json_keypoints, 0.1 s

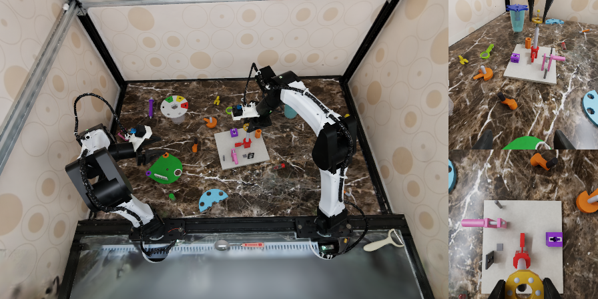R 354 -41 165, -9 49 -86, 98 21 3, 36. L 268 286 178, 35 -86 -37, -93 -37 0, 56. Camera -150 43 923, 47 1 -88, -2 -100 -2
{"right": {"points": [364.4, -100.6, 268.3, 326.8, -47.2, 163.9, 381.2, -35.2, 165.3]}, "left": {"points": [226.4, 389.5, 222.7, 232.8, 272.1, 177.8, 303.2, 300.3, 178.0]}}

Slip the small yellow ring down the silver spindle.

{"right": {"points": [367.1, -100.5, 241.8, 343.7, -47.1, 136.5, 363.2, -42.7, 136.3]}, "left": {"points": [226.5, 389.5, 222.7, 232.6, 272.1, 177.6, 303.3, 300.5, 177.8]}}
